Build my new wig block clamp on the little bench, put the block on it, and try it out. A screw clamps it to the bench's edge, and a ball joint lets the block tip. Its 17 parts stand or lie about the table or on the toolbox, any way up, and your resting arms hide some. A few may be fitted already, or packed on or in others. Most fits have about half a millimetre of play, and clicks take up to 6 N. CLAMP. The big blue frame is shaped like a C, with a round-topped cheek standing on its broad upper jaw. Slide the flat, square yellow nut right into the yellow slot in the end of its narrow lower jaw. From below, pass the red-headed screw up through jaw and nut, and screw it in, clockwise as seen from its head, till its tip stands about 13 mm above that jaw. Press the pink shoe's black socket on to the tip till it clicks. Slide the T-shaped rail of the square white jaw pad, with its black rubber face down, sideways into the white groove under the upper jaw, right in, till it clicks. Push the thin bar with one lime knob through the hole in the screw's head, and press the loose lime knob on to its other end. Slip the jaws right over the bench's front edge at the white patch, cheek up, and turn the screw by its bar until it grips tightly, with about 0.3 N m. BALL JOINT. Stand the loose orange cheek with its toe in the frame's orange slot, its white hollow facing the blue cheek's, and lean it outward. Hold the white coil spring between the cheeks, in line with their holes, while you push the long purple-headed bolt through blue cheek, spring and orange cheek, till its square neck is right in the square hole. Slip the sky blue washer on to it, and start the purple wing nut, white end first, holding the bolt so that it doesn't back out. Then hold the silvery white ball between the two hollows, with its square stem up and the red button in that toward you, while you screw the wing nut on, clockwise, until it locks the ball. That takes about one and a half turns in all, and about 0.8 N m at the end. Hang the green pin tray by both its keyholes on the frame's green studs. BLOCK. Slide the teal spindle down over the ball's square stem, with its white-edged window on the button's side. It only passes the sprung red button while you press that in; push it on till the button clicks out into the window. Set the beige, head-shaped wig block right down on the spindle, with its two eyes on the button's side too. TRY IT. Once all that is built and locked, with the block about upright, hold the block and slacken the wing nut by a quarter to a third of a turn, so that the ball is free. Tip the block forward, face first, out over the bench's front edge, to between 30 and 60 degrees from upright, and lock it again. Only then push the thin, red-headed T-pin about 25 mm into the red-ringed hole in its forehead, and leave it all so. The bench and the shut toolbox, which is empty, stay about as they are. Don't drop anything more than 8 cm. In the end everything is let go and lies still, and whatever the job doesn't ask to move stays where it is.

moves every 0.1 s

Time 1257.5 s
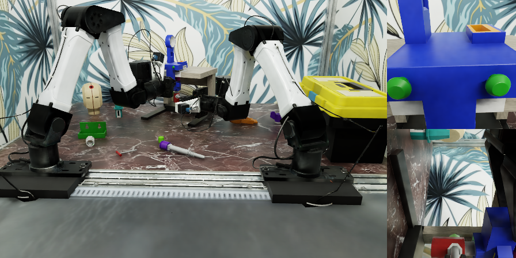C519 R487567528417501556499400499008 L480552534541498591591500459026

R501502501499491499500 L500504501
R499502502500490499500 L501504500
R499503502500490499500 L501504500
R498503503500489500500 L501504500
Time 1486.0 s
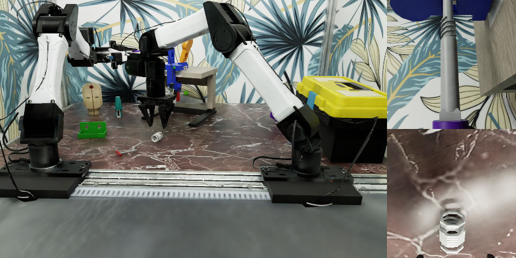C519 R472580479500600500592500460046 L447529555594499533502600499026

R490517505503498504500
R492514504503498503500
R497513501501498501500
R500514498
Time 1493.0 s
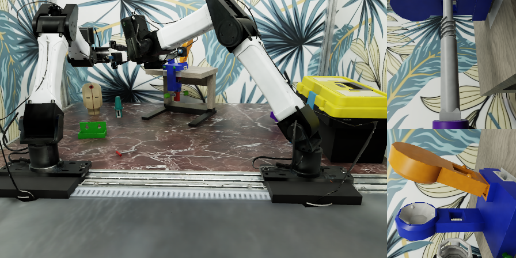C519 R476528528535510593503599488023 L447529555594499533502600499026

R513503510504505506490
R512503509504505506490
R512504509504504505490
R512505510504505505490
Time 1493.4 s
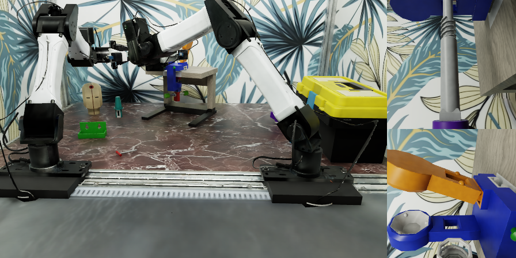C519 R478530529537510592501599489023 L447529555594499533502600499026

R512505509504505505490
R512504508503504504490
R510501507503503504490
R509498506503503505490
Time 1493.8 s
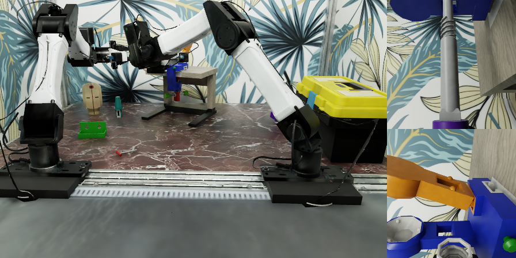C519 R479531531539510592500599489023 L447529555594499533502600499026

R509498505503502504490
R508498505503502504490
R508498505503502503490
R508498505502502503490
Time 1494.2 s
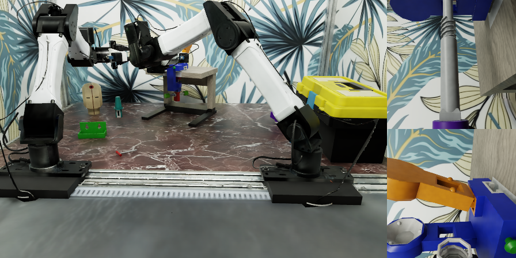C519 R479531531539509592498600491023 L447529555594499533502600499026

R508499504502502502490
R505498502
R502498500
R500497499
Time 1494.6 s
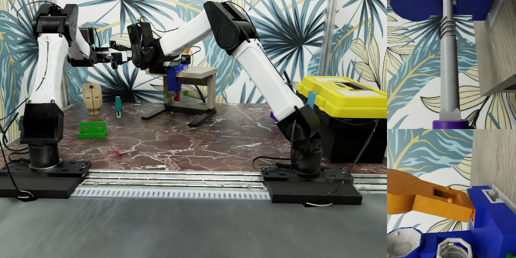C519 R481532532541509591496600492023 L447529555594499533502600499026

R500497499
R500498499
R499498499
R500498499
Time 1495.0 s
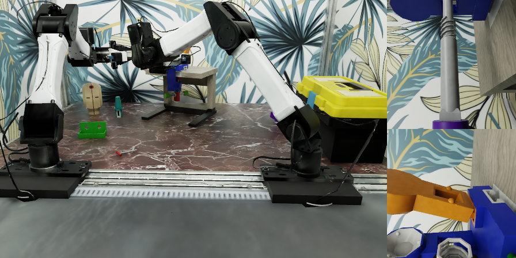C519 R481532532541509591497600492023 L447529555594499533502600499026

R500498499
R500498499
R500498499
R501498500
R502497503 L501500502
R503496507500499501490 L502500504
R504495509 L503500506500499501490
R505495511 L503501508
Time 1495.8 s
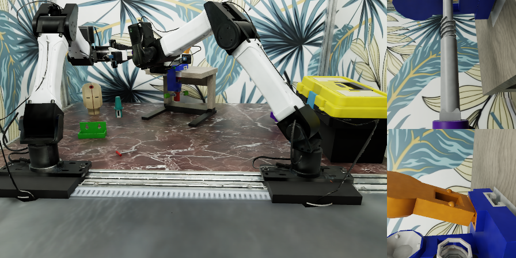C519 R482532533541509591497600492023 L447528555594499533501600500026

R505495513 L502504510
R503495513 L503506510499498500490
R501494512 L505507510499498500490
R500494513501498502490 L505507509
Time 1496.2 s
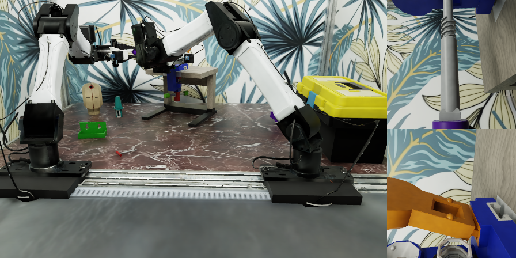C519 R484532535541509591498600491023 L448528557594499534501600500026

R501494514 L504505508
R503494517 L502504506
R503498515 L501505505
R501501513 L501505505
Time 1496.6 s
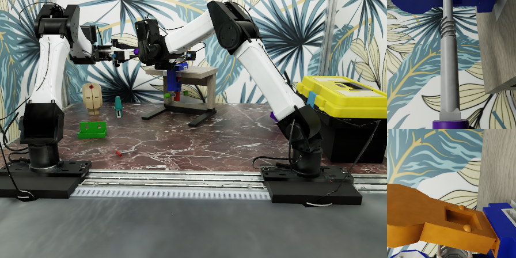C519 R485530538541509591497600492023 L448528558594499534501600500026

R501503512 L501505505
R500503512 L501505504
R499504510 L501503502
R498504508
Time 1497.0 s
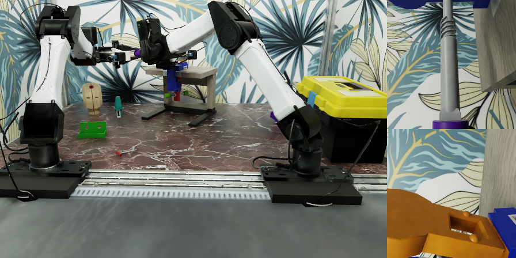C519 R486529540541509591496600492023 L448530559594499535501600499026

R497505507
R497505507
R497505507
R497505505
